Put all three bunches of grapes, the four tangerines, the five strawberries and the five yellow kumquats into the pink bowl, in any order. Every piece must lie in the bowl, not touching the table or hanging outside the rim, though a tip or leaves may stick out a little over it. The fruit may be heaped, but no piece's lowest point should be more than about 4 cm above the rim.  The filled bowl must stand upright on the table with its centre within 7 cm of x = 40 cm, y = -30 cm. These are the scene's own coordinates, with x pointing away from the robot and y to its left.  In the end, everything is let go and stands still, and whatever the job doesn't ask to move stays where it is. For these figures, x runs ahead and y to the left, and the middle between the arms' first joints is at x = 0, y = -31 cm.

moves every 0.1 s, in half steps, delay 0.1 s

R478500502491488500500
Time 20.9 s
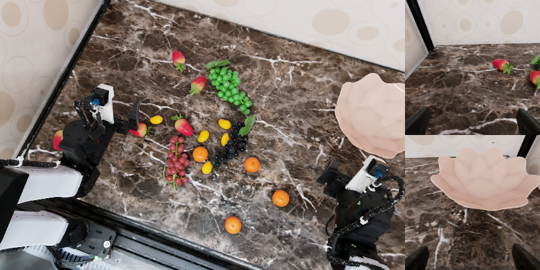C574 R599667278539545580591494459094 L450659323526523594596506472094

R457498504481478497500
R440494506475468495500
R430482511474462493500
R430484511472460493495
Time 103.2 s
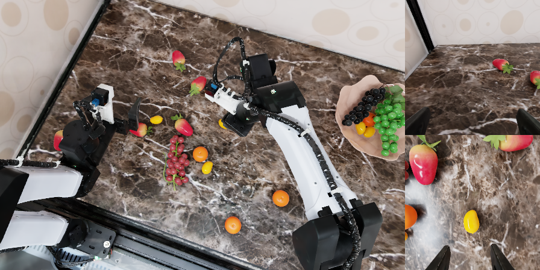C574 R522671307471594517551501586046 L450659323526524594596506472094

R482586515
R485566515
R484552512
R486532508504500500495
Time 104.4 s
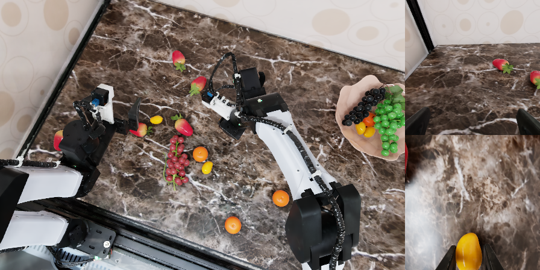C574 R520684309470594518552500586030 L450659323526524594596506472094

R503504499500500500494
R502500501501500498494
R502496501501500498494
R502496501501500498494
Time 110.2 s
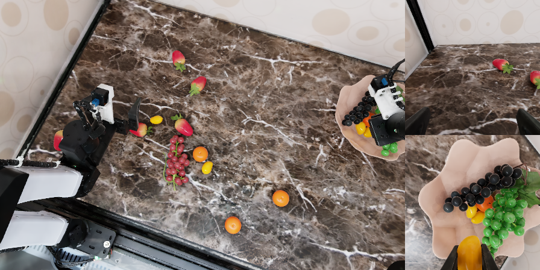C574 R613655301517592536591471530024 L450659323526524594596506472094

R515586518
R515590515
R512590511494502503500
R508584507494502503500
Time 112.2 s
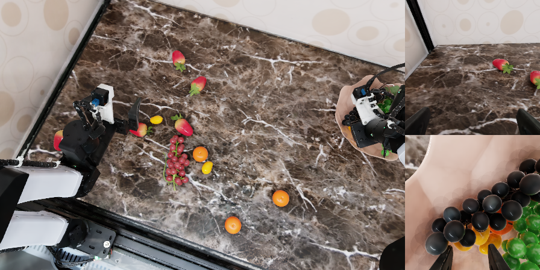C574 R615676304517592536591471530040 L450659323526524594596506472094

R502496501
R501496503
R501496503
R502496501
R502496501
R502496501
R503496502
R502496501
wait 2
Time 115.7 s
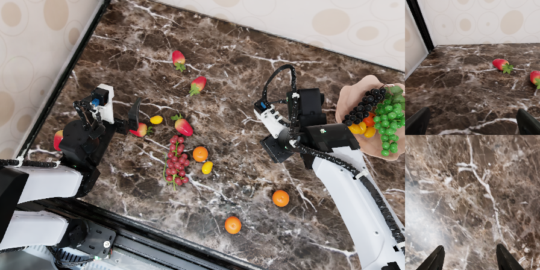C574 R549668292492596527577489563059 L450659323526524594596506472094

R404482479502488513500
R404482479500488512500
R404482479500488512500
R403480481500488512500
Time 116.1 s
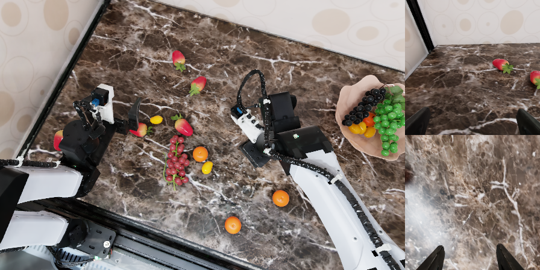C574 R534667289486596525571492570059 L450659323526524594596506472094

R403484481499486511500
R404490479496486511500
R434498484495492509500
R440500480493492508500
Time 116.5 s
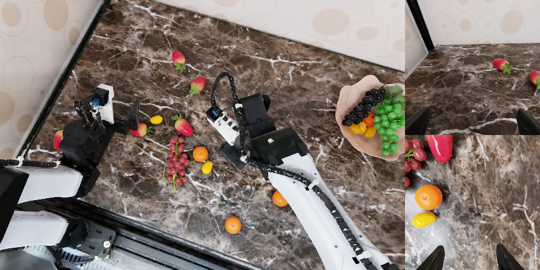C574 R521665288481595525566493574059 L450659323526524594596506472094

R444498481494494506500
R441494483496492507500
R450496484496494507500
R459498484494494506500
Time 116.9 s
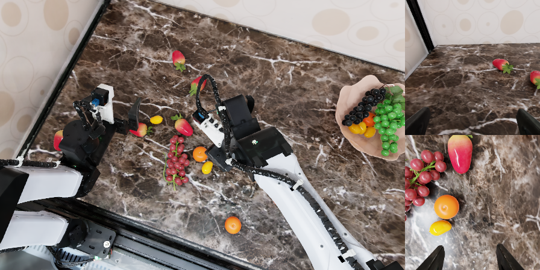C574 R514664286478595523564496577059 L450659323526524594596506472094

R466498488495496504500
R464498487495496504500
R463498484495494504500
R466498483495494504500
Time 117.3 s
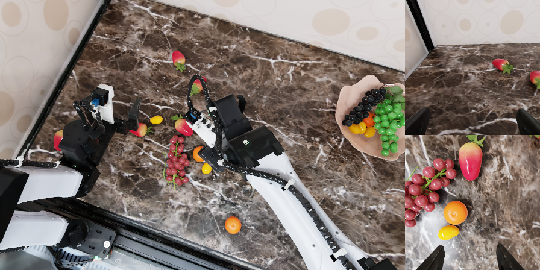C574 R510664286477595522563497578059 L450659323526524594596506472094

R469498485497496505500
R468498487497496505500
R470498488497496505500
R474498490498496503500
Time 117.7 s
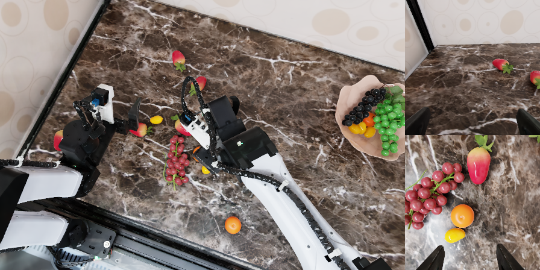C574 R507664285476595521561498579059 L450659323526524594596506472094

R481498489
R485498490
R487498490
R487498490
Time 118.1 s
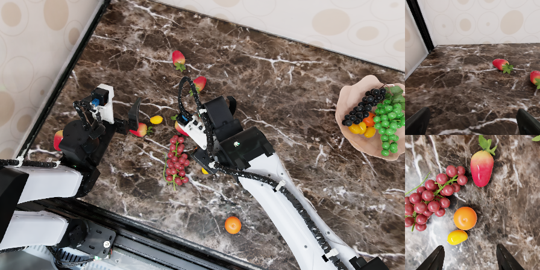C574 R506664285475595521561498579059 L450659323526524594596506472094

R486498492
R488498493
R491498495
hold
hold
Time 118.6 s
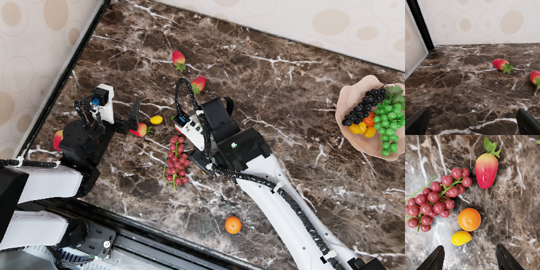C574 R504663284474594520560499580059 L450659323526524594596506472094

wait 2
R496526503498488499500
R494552506497476496500
R490574510497470496500
R490582515500468496500
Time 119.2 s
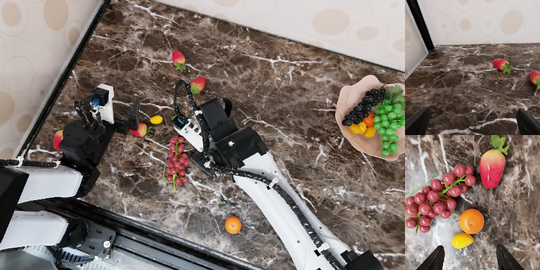C574 R503668283474595516556501583059 L450659323526524594596506472094

R489572517504476500500
R488564518506484501500
R491550516508490502500
R495546509504494500500
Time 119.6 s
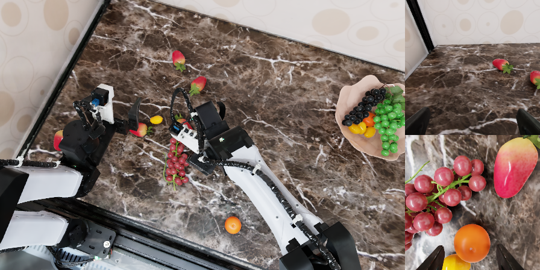C574 R502679285474596513548501588059 L450659323526524594596506472094

R501532503502496501495
R502520501502496501495
R503514499502496501494
R504512497501496498494
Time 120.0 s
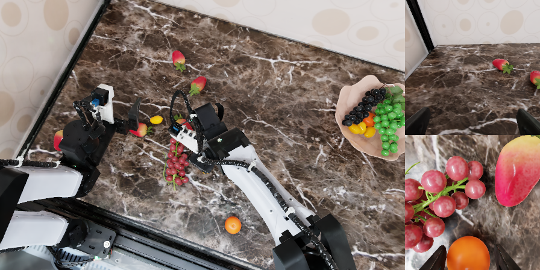C574 R501683286473595514547501588054 L450659323526524594596506472094

R506512497501496498494
R507512495501496498494
R507512495501498498494
R505506498500500500494
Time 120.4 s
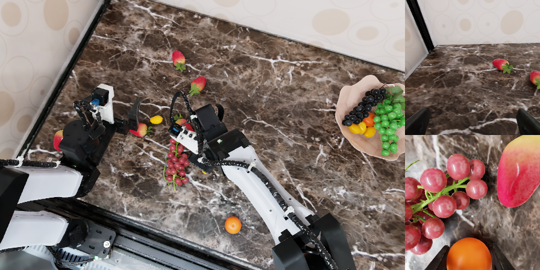C574 R501684285473595514546500589045 L450659323526524594596506472094

R503498504502500501494
R501496503500500500494
R500496500500500500494
R500496500500500500495
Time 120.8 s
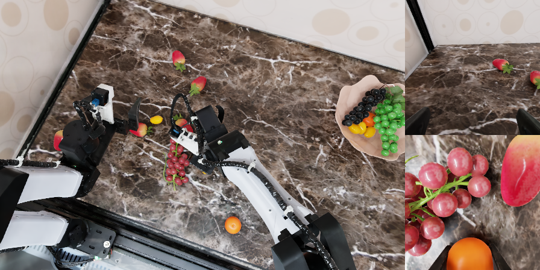C574 R501685285473595514545500589041 L450659323526524594596506472094

R502496501500500500495
R504474497500500500507
R506452497
R511416492
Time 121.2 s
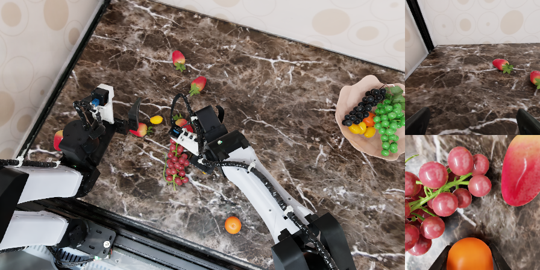C574 R501685285473596513545500589041 L450659323526524594596506472094

R513378493
R515346494505500503500
R519334495507502504500
R523344488
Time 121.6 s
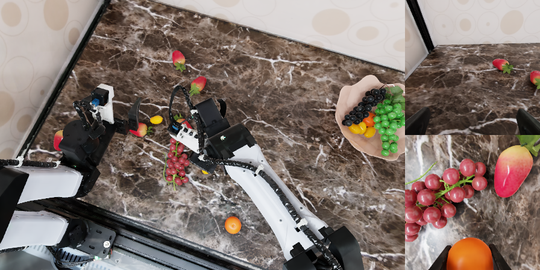C574 R502672284474596513544500590041 L450659323526524594596506472094

R528360479
R524406477
R520442477
R516468479
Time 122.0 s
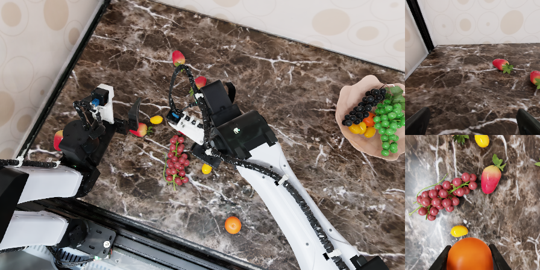C574 R504655284473595515545499589041 L450659323526524594596506472094

R510474487
R507472495
R503470499
R502474501
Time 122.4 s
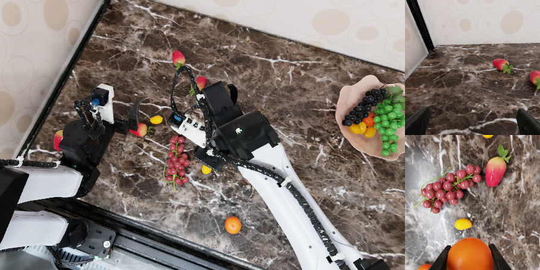C574 R506654282474596512545501589041 L450659323526524594596506472094

R498482503
R498494503
hold
R499506502
